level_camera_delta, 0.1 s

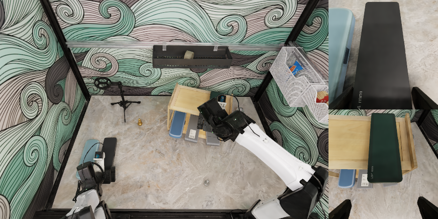R 226 628 459, 19 72 66, 97 -3 -24, 95. L -284 881 355, 0 69 73, 100 -1 1, 85. Camera 899, 1 76 64, 100 -1 0

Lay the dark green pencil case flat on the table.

R505529528499497502500 L500486498499500500501
